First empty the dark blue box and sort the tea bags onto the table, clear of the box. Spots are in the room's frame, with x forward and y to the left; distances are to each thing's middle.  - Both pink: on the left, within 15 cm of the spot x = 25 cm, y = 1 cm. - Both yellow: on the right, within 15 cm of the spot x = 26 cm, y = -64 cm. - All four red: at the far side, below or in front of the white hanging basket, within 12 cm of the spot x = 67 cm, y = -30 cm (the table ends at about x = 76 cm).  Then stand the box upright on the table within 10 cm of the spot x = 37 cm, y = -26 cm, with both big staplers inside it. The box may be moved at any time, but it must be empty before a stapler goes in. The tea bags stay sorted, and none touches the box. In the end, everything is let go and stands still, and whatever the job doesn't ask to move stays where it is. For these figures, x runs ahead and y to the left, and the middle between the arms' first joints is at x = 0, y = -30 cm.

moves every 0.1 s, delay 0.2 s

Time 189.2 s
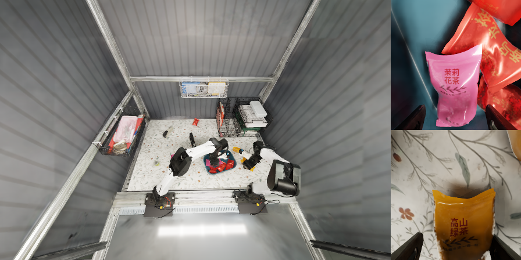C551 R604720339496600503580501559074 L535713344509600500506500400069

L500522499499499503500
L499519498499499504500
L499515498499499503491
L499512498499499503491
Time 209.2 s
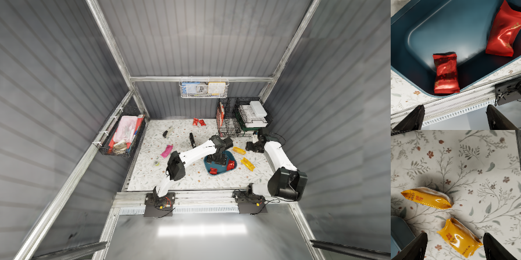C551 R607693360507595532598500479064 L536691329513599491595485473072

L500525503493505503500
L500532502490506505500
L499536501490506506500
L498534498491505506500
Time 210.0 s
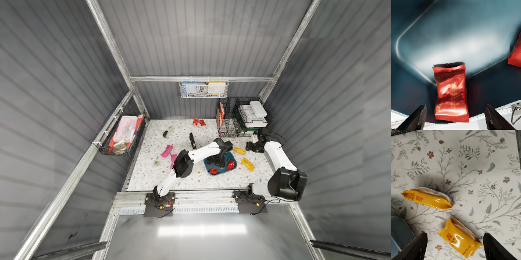C551 R607693360507594532598500479064 L536707330501598482595493469067

L495530488494503506500
L496528488494503505500
L497523490496503503500
L496521492497502501500
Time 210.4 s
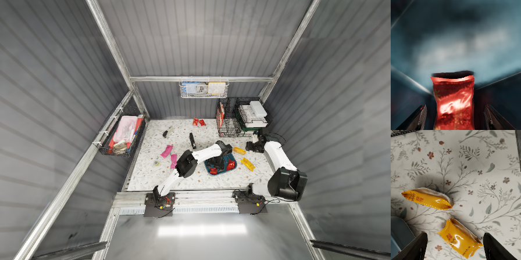C551 R607693360507594532598500479064 L534716327492597477594500467067

L495516493497502501500
L496510494497502500500
L498504496498501500491
L498504496498501500491
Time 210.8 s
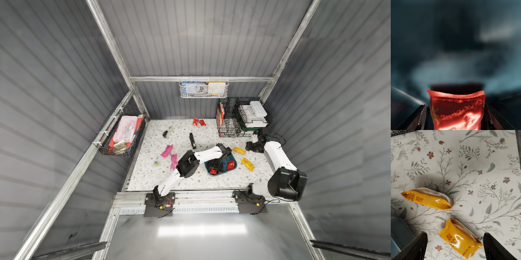C551 R607693360507594532598500479064 L533721326490597476594502466067

L497504496497501500482
L497503496497501500482
L497503495497501500482
L497503496497501500482
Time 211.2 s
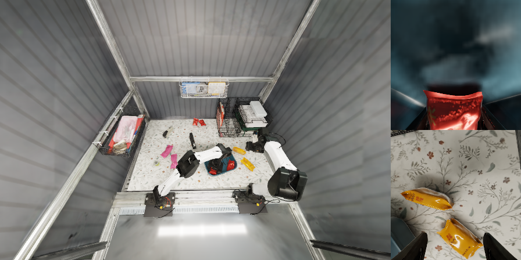C551 R607693360507594532598500479064 L534721326490597476594501466050

L497502496498500500491
L497501497498500501491
L497501497498500501491
L497501497
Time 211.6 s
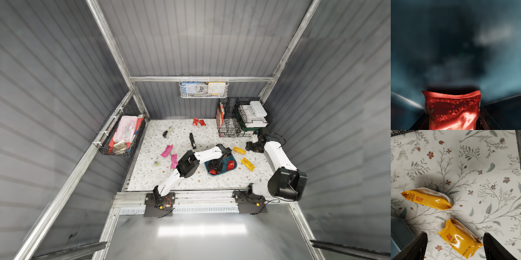C551 R607693360507594532598500479064 L534721326491597476594500465047

L496501496
L495501496498500502490
L495492497498499502490
L496484499498499502490
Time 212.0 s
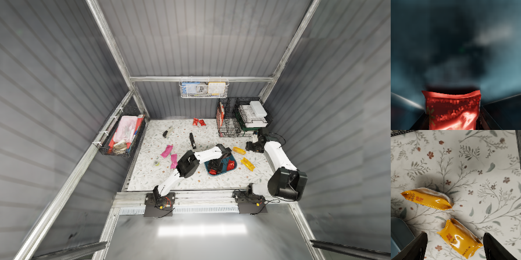C551 R607693360507594532598500479064 L534721326491596475594500465046

L499469503501499498490
L505455508504499493490
L508443511508498487490
L510431513510498482490
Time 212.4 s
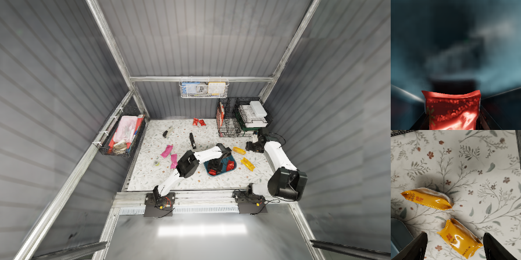C551 R607693360507594532598500479064 L533719325490596473594500465046

L510426513511498481490
L508432513510498483490
L507448512508498487490
L507459511506499489490
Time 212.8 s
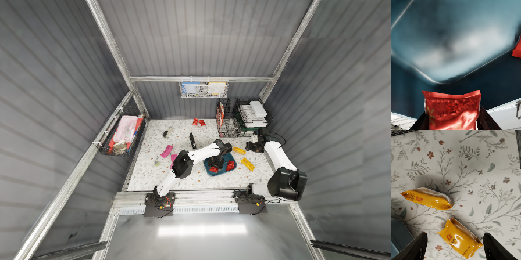C551 R607693360507594532598500479064 L535705326502598479593491466046

L505469508505499492490
L504472507505499493490
L504475506505499493490
L504476506505499493490
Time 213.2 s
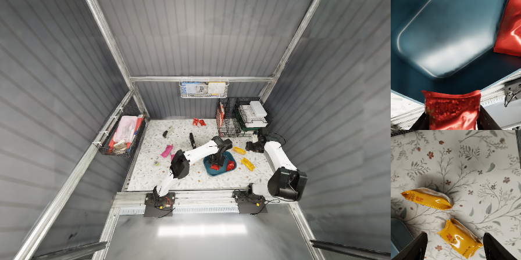C551 R607693360507594532598500479064 L536698328507598481593487466046

L505476507505499493490
L505476507505499493490
L505478506505499494490
L503485505503499496490
